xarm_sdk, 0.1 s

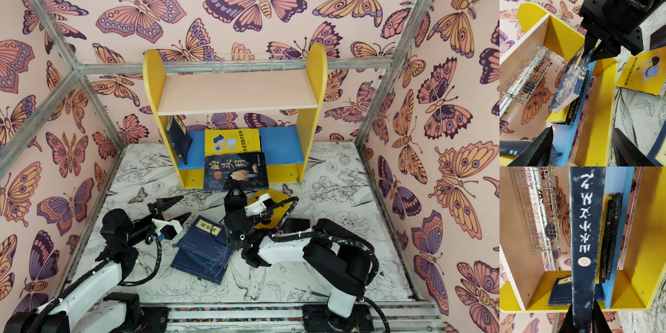R 334 -5 218, 100 5 -1, -1 -1 -100, 13. L 269 154 211, 59 -81 -4, -45 -28 -85, 59. Camera -130 -55 882, 64 0 -77, -1 -100 -1
right.set_servo_cartesian([333.7, -4.8, 218.1, -90.6, -0.3, -87.1])
right.set_gripper_position(120)
left.set_servo_cartesian([269.2, 153.9, 211.4, -92.7, -31.7, -142.6])
left.set_gripper_position(537)

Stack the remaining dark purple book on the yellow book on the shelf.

right.set_servo_cartesian([333.8, 1.1, 220.1, -90.7, 0.2, -87.1])
right.set_gripper_position(0)
left.set_servo_cartesian([270.8, 162.3, 197.1, -95.9, -37.2, -137.9])
left.set_gripper_position(542)
